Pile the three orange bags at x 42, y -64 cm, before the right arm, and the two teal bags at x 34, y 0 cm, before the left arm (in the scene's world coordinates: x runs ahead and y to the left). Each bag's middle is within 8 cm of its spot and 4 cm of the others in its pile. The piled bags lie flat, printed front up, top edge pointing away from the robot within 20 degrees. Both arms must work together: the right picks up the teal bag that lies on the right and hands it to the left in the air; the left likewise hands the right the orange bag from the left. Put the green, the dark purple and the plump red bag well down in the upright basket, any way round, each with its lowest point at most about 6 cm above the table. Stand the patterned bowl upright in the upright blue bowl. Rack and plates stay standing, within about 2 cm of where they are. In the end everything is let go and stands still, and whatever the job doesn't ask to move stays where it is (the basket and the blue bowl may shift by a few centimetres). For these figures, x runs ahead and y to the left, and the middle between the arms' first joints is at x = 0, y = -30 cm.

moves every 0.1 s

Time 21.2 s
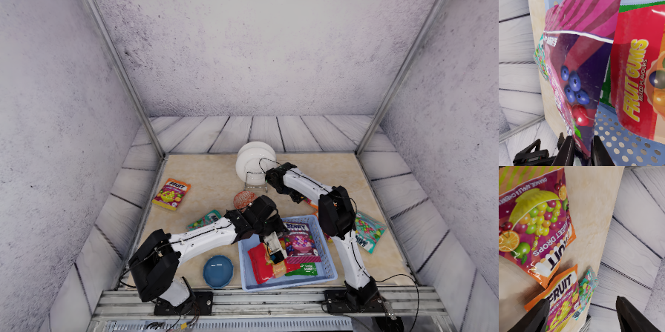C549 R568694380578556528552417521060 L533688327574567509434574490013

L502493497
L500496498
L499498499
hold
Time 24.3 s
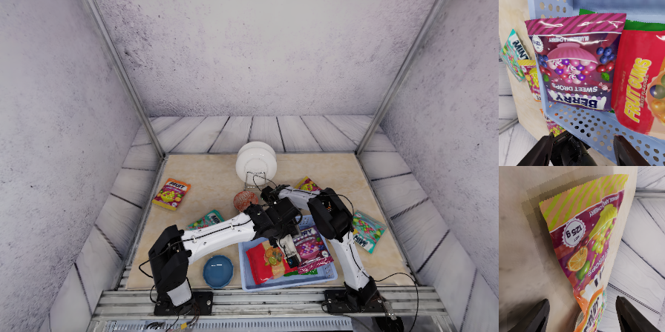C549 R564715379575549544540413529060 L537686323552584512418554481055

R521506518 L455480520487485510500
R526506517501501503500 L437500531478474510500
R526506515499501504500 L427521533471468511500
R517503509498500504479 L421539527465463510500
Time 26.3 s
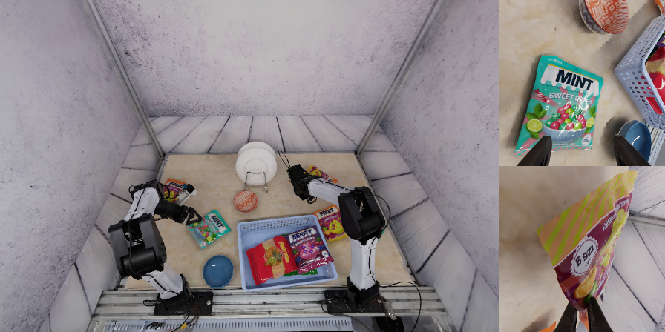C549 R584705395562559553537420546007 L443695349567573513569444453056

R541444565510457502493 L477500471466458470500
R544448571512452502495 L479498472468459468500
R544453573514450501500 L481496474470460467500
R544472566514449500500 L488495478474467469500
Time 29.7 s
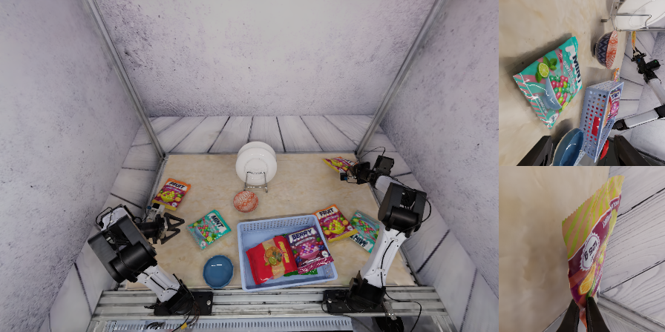C549 R629705422479554581487416553005 L430694339579550535545413522056

R506527501517494499496 L507537501500499501500
R504541495517492499496 L507546503
R504545493511494500496 L506545506
R504537494507496500496 L504541509
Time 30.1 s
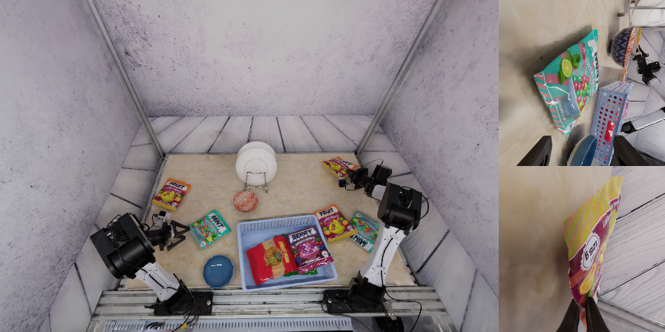C549 R629712423476542587484409539005 L434706337579550534545414523056

R501520498505497501521 L505531512
R499511500503499503521 L508525513
R499513499500500506533 L513516514
R499520497497501509518 L516509516
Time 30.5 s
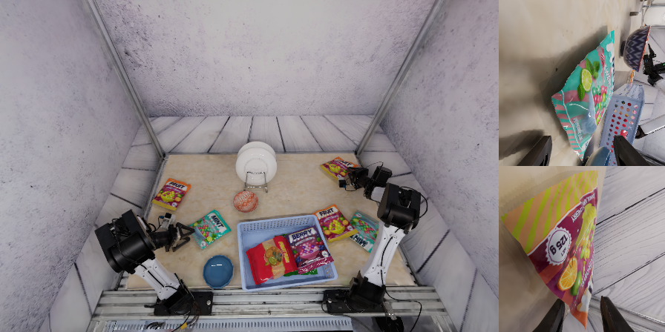C549 R630712425476536590484407533036 L437715339579552534547414522056

R501521491495501509518 L518505516500497498500
R503520485495501508509 L518501517501497499500
R505518477495500506511 L516499517501497500500
R505517471495500505506 L516499516
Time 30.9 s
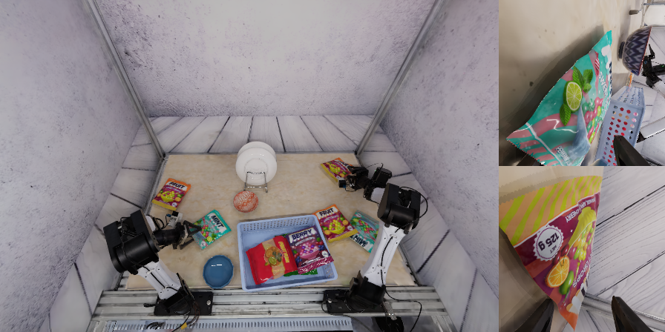C549 R630713423474536590488407534054 L443715342579551535546414522056

R506499473495500504500 L509499513500497500487
R506477480497500502500 L503499509500497499487
R489466480490505507500 L497498506500498499460
R471465475481510513500 L497497504501498499460
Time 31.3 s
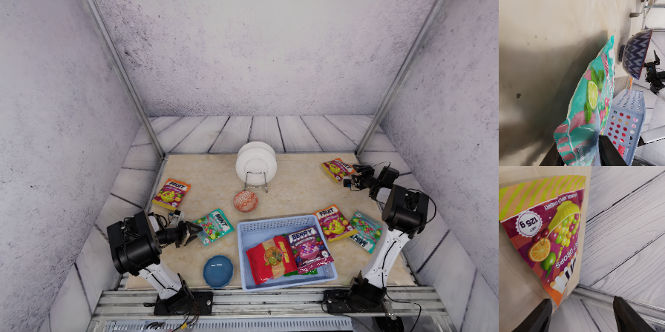C549 R631702419476535591491406534055 L445716344578551535546414523025

R452491463469520520500 L497497503501499499472
R437518455460526525500 L497497502501499499479
R437544440455533525500 L498495503501500499480
R448557428452539522500 L500494503501500499480
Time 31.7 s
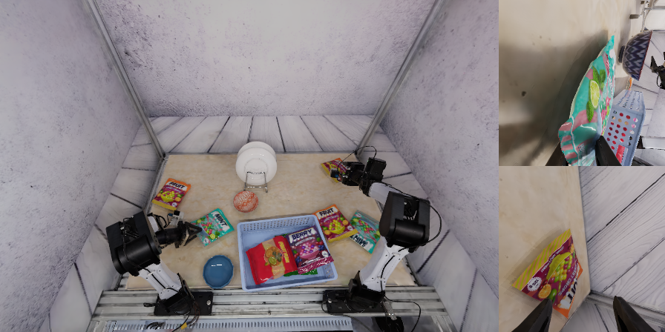C549 R612693412481549585511415551055 L444716344578551536546414524021

R466555415455543514500 L500480504
R478545408459544508500 L499465506
R490537402465544501500 L497441508499497503490
R497532398469544496500 L497425509496493506490
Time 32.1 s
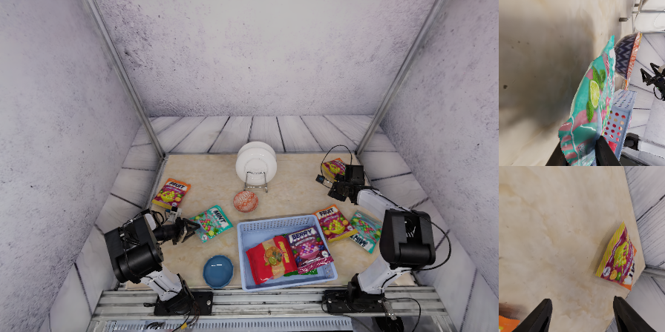C549 R596700388503575566543440567055 L443706345576553537548415523021

R507528394474543490500 L495438509491482509490
R514523392478542486500 L494460508486472510490
R526515392485540480500 L489486514486462506490
R534507394490538476500 L481498523490454504490
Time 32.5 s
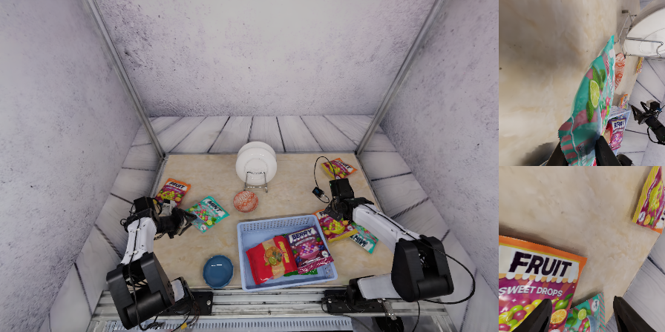C549 R593701365525581552558444559055 L443692346562563546551422537021

R543498399497535472500 L474510533498453500490
R548489405503532468500 L471513540506454498490
R547487422506525470500 L473515539511461496490
R544487437506520472500 L476512537515467496490
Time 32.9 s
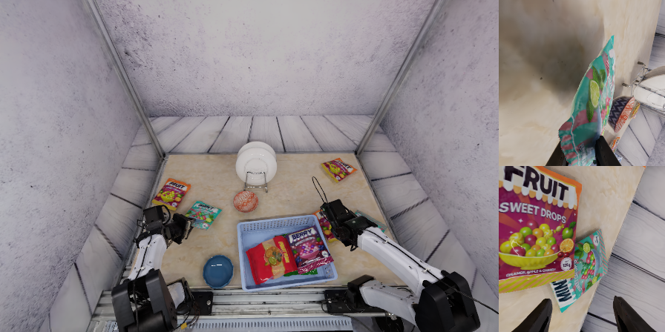C549 R599696340553570547559429539055 L439703348541569560531428562021

R536493458502514478500 L480495534517477499490
R527498472498510483500 L484481532517486501490
R520502480495506487500 L487473530515492503490
R516505483494504489500 L490476525513495503490
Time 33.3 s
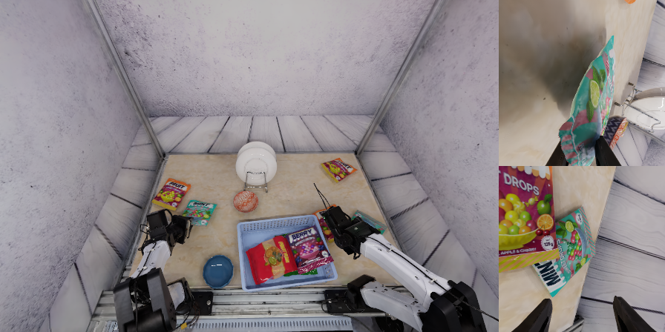C549 R605693334565561546555421527055 L436707351531565570518424562021

R514506485493502490500 L493480520510497503490
R513506485493502490500 L494481518510498503490
R511505488493501492500 L495483516509499503490
R507503492495501494500 L495485513508499503490
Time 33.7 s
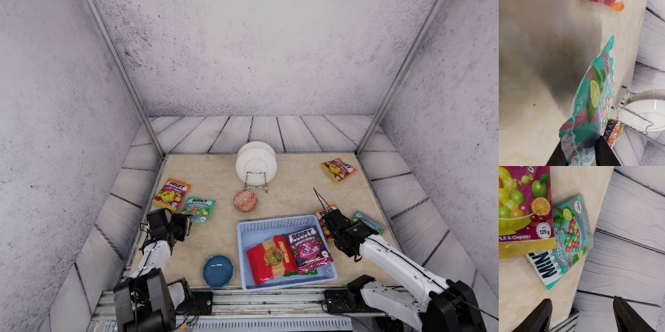C549 R607694331569558543551419529055 L435705353529562573517422560021

R504502496497500497500 L496488510506499502490
R502501498 L497491507504500501490
L499494504
L500497502
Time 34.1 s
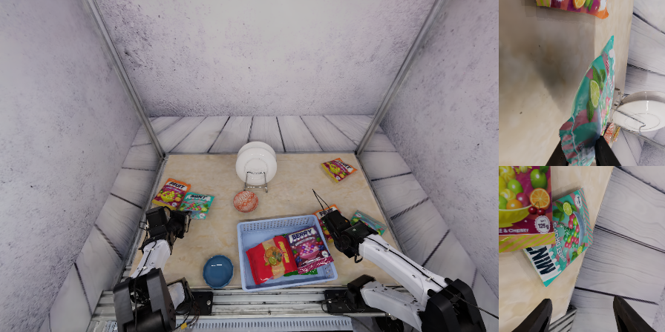C549 R608694330571557541549418530055 L434702356527558577518419556021

hold
L501502499
L501502499
hold
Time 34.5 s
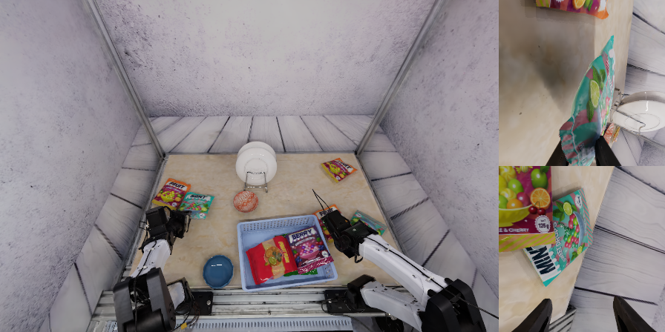C549 R608694330571557541548418531055 L434702356527559576518419556021

hold
hold
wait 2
R501512501501501500500 L502509498502500500490
R504524501501502500500 L503519497504499499490
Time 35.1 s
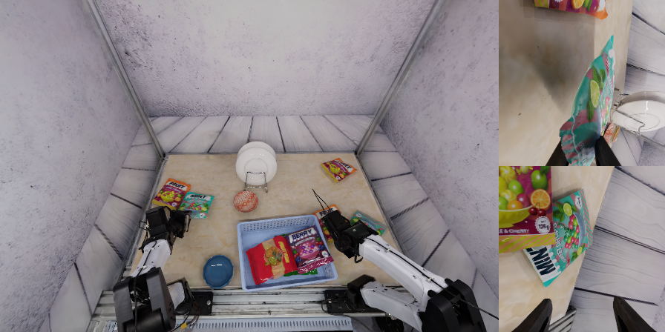C549 R608695330571557541548418531055 L434703357527558577518418555021

R507539500500503500500 L505527494506498499490
R510546500500504500500 L507531492506497498490
R507542504502503501500 L504522496506498499490
R504536509505501502500 L501513502507498501490
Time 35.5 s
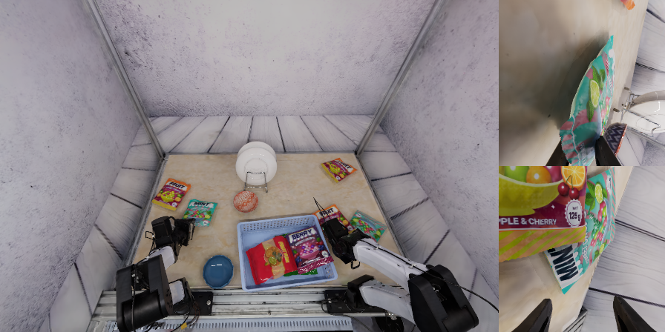C549 R612708327574557536547418533055 L436713353528557577516418555021

R504526514506500503500 L498506508507498501521
R507521516506500503500 L499506508505498500521
R511513518505499503500 L498505499503498500526
R512507519504498503500 L497504489501498500510
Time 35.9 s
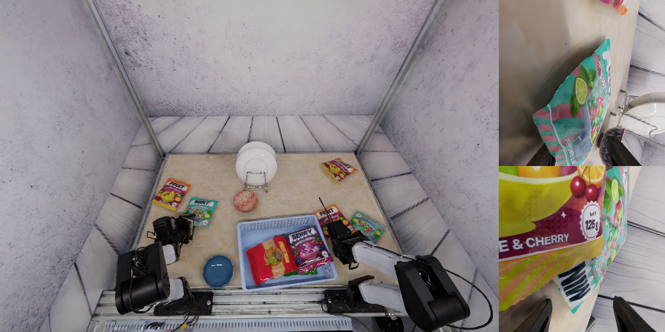C549 R616715329575557535549418529055 L435714356527552581516415550047

R513503520503497503500 L496502479500498500511
R512502520502496502500 L495501472499498499506
R505499515501495502483 L496491476497499499500
R499496511502495502483 L499483481494501499500
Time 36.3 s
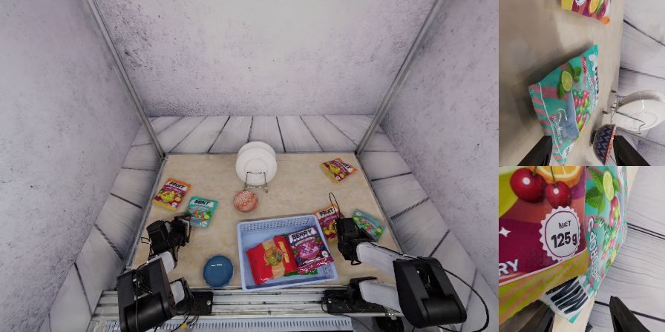C549 R621716332574557535549418529044 L433708353525547585516412544055

R495492508502496502460 L510470485492506499500
R494490506503498502461 L517460488490511500500
R494489504502499502475 L536461493488522501500
R493489504 L552468498486532502500
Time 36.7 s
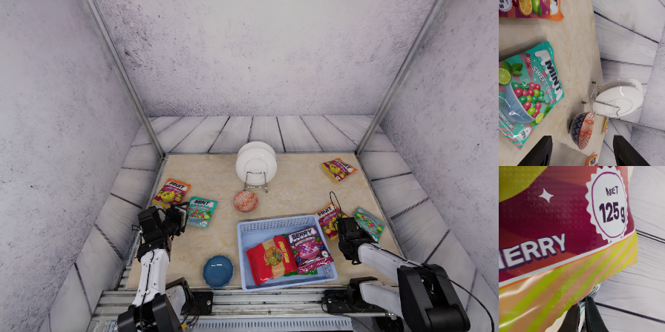C549 R620713332574557536549418530004 L437685356533544583526411537055

R494491504 L565474498485539502500
R496490506503499502500 L568475496487541503500
R508492510504500503500 L569473489489542503500
R520494514504500503497 L569467485493542503500
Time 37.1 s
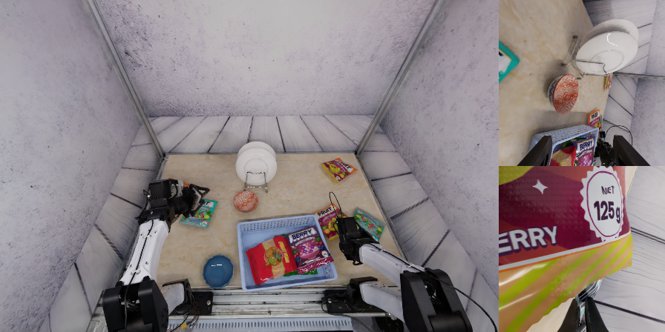C549 R621712331573559535549419532003 L458670361563550560544414526055

R527485517505500502498 L568467479495542502500
R527476520505497501498 L568468474495541502500
R506454526507488503498 L566469467495540501500
R489434533510482506498 L563469463495539500500
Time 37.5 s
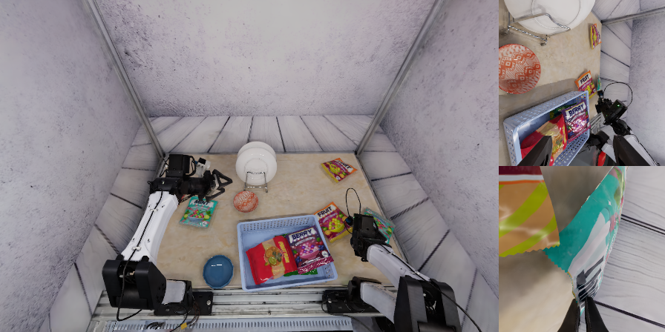C549 R629707332572561534552421532003 L481653360582549531551414500055

R461429541513470510498 L548479462494532499505
R440440540512462514498 L535488465493525500505
R423465539507453516498 L517502472492515501500
R416478539506449516498 L507507480492508501500
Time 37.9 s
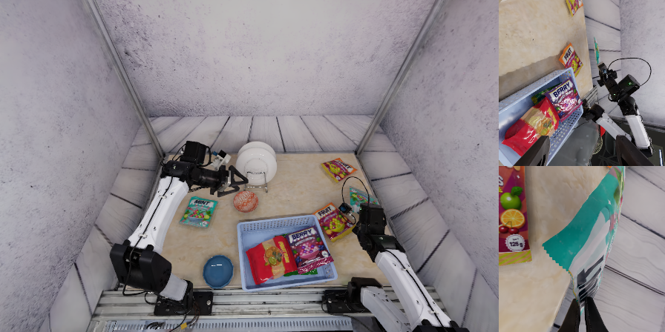C549 R614690343548561563548422540003 L493645353587547511549414486059

R414480544509446515498 L501511485492504501500
R411473549515444515498 L500510489493503501500
R409462549522443513498 L500510491493502501500
R407452547528442512498 L500510492493502502500
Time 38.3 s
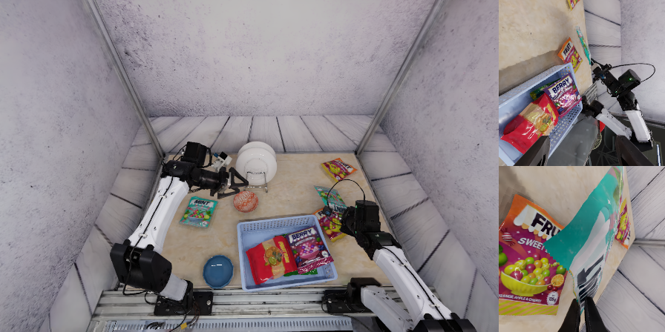C549 R593691352505565576534427560003 L493646352588548508548413487059

R407442536533441511498 L500509493494501501500
R409439526535441510498 L500506495496501501500
R412438512537441508498 L500503497
R414441500539441507498 L500503498
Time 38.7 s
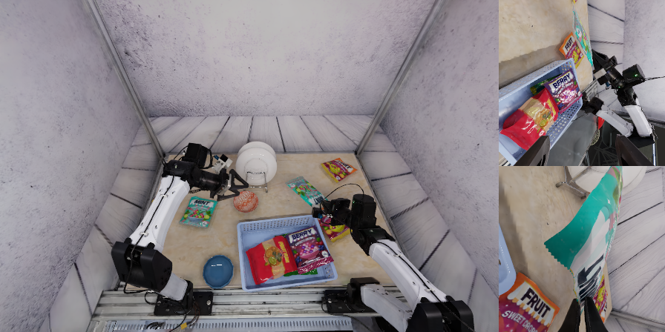C549 R570682360459545579511416554003 L493648350587549505549413490059

R416450493540441506498 L500502499
R417460488541441506498
R421477485540444505498
R425487481540447506498
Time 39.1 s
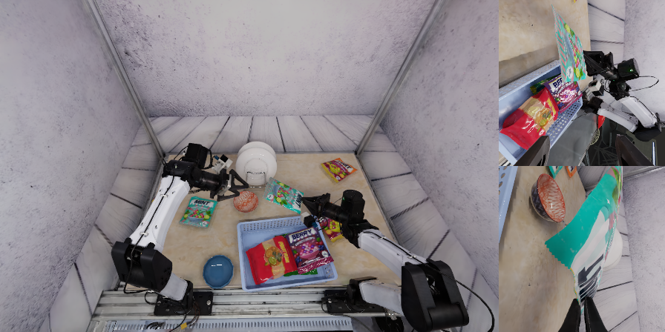C549 R548680360422525557493406532002 L493648350587549505549413490059

R440489477538456506499
R453487474535463507499
R472479478529475507499
R483476483522483506499
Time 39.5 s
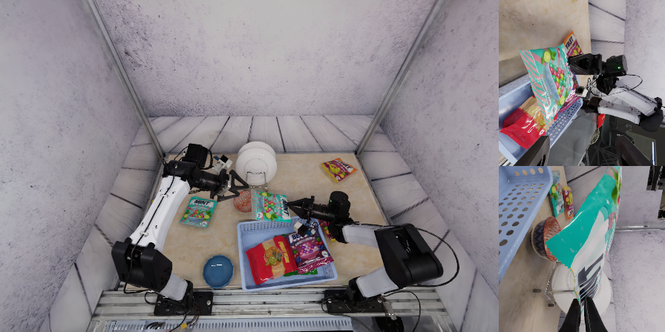C549 R536683356407512536491401509002 L493648350587549505549413490059

R490479487515488504499
R493485489510491503499
R493489490507492502499
R494490491506493502499
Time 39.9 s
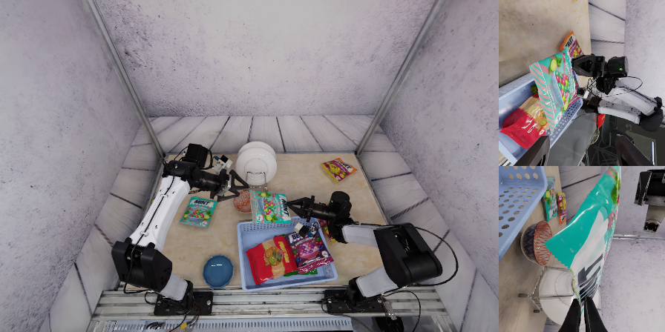C549 R535680355406507532492400501002 L493648350587549505549413490059

R495492493504495502499
R496494495503497502499
R498497498
hold
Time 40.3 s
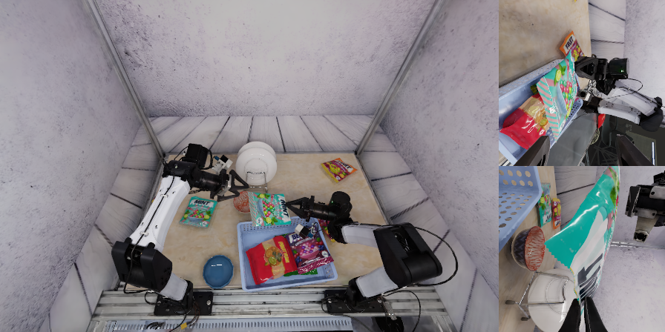C549 R533677353404504528494400495002 L493648350587549505549413490059

R501503501
R501504501497501500499
R501503501
R501503501
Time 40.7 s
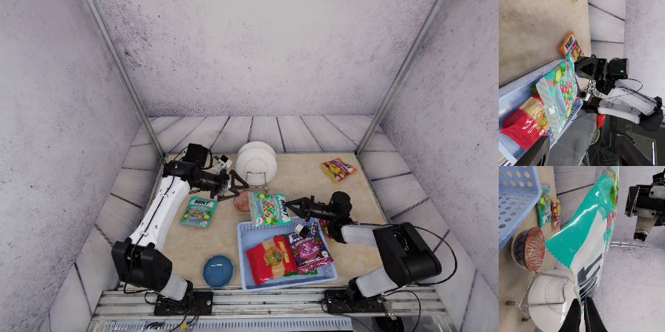C549 R533677353404504528495400495002 L493648350587549505549413490059

R501503501
R501503501
R501502501
hold
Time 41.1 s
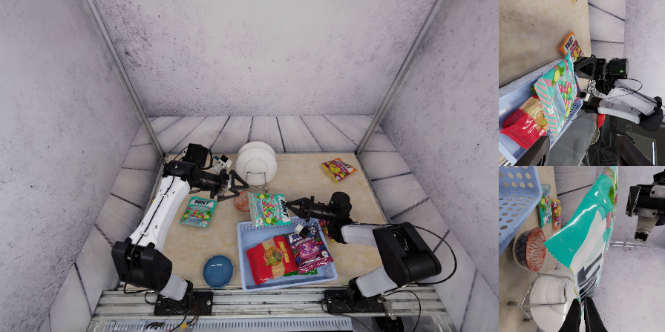C549 R533678353404504528495400496002 L493648350587549505549413490059

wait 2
L501509496499497501500
L502518491498495502500
L502530484498491503500
L501532484500487503500
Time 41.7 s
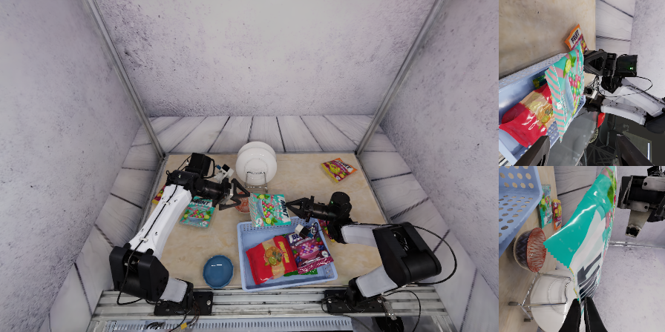C549 R533678353404504528495400497002 L494657344586551504551414496059

L505529492502486502500
L509523503504487502500
L516516515505490501500
L519512519505491501500
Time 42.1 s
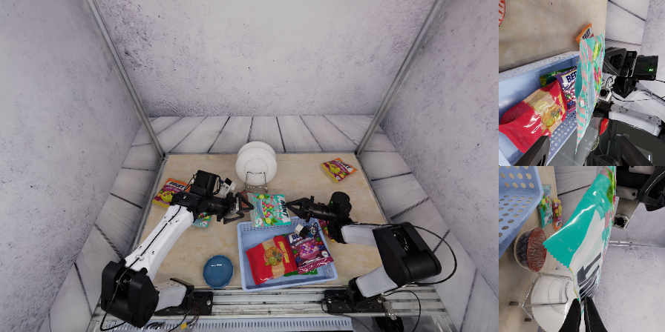C549 R533678353404505528494400497002 L498667340585552509553415500059

L520508519505493500500
L520509518504493500500
L512507516502494500474
L505504514502494500474
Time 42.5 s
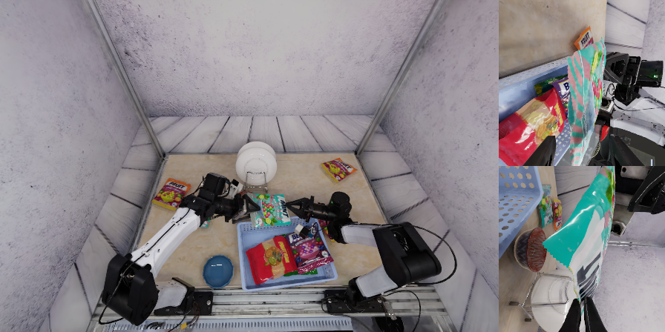C549 R534678353404505528494400497002 L504670341585552511552415500041

L500499513502495500486
L499499511502495501500
L498500509502496501500
L498500509501496501500
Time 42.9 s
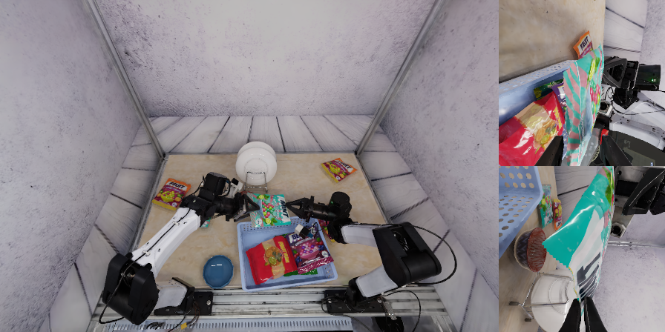C549 R534678353404505528494400497002 L504670343585551514552414500034

L498500507501497501466
L499500505501498501466
L501498502501499500485
L500497502501499500491
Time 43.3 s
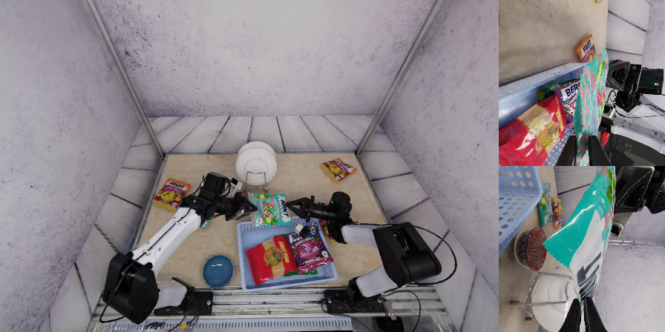C549 R534678353404505529495400498002 L504670344584553515553415501009

L500497502501499500491
L500497502501499500491
L500497502
L500497502
L500497502
L500497502
L500497501
L500497501
L500497501
L500497501
L500497501
L500497500
L500498500
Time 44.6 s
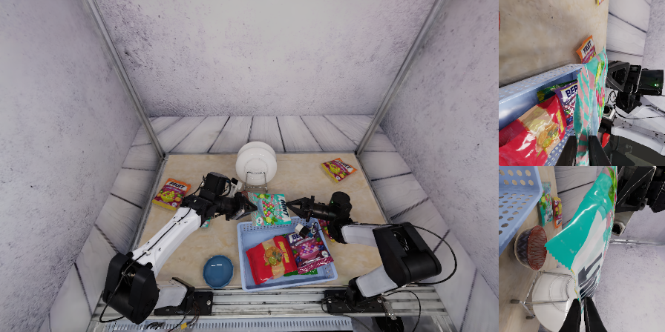C549 R534678354405505529494400498002 L504670344583553516553415501009

L500498500
L500498500
L500498500
L501498499
L501498499
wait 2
R499499499500499500514
R499499499500499500512
R499499499500499500509
hold
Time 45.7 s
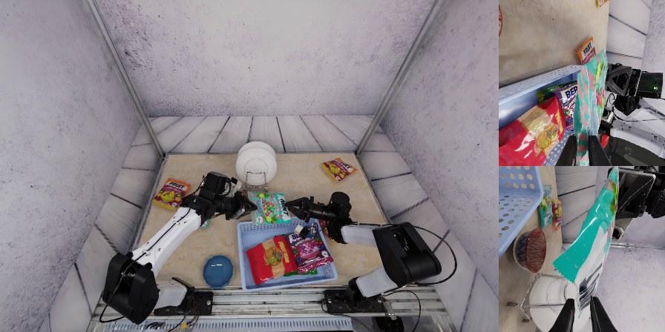C549 R533678353404504527494400495013 L504670345583553517554416502009

R502500503 L501500498
R502500503
R503500503498501500516
R504501503498501500516 L500500498
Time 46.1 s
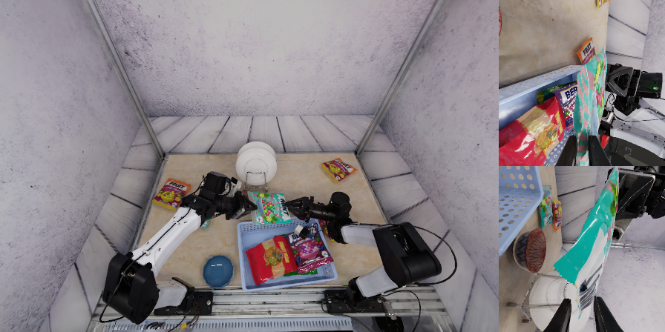C549 R533678352404504527494400495024 L504670345583553517553415502009

R513503500498501500523 L500500498
R522506497498501500514 L500500498
R529508495496502500523 L490502501499496500491
R530512491494501500516 L480503505498490502491
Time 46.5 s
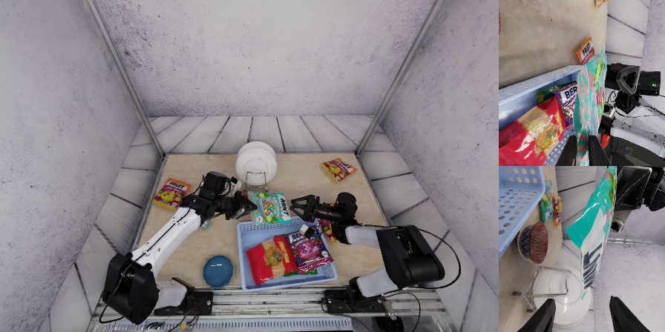C549 R539678353405504530494400496049 L504669345583553517553415501009

R526512495485503502509 L458507509495477504491
R524512501477505504500 L440515513490466506491
R524514508463510508500 L425524511486457507491
R526516512453514511500 L419528510484453508491
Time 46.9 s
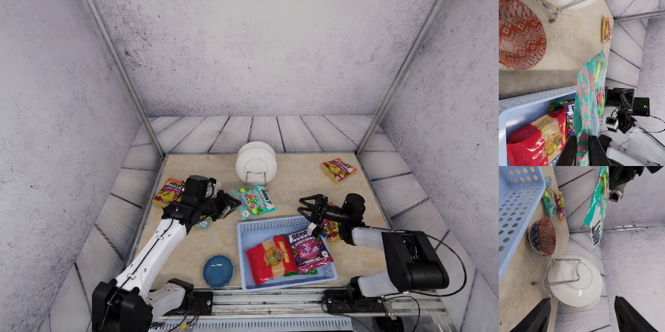C549 R548680354407507536499401516058 L486668348573554541552416518009

R528516514447517515500 L418533503483451506491
R530516517444520516500 L417534498483450505491
R531516517443522518500 L417541500484448503491
R532516517443524519500 L418545504485447502491
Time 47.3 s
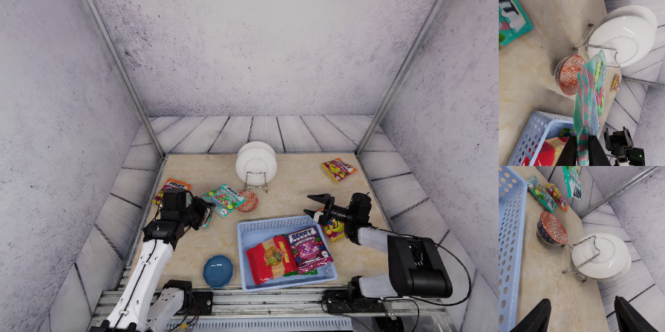C549 R555683357412513545516418554058 L464672348550559563541420543009

R533517515444525521500 L425551514486450501492
R534518513445526523500 L431552523489453500492
R534518510446527524500 L444542524494462500492
R534517508447527525500 L455532522498468501492
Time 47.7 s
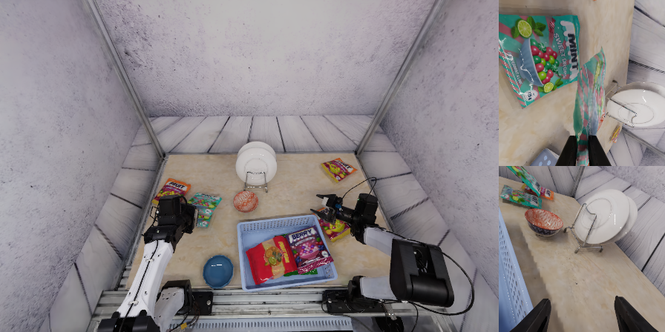C549 R566687361422523558549465580058 L444688353518569570515427567009

R534516505449528526500 L470517515500478501492
R534516503449529527500 L480509510501485501492
R533517499450530528500 L486507505500490501492
R532517497452530529500 L488509501499492501492
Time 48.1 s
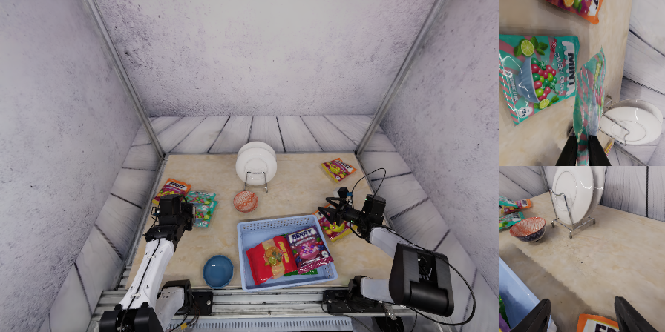C549 R576691361432533566573516567058 L440688356511566574509425566009

R533517494453531529500 L489511499497493501492
R535518491454532530500 L490512499497494501492
R541520482455533529500 L492511498497495501492
R547522473455533528500 L495508498498497501492
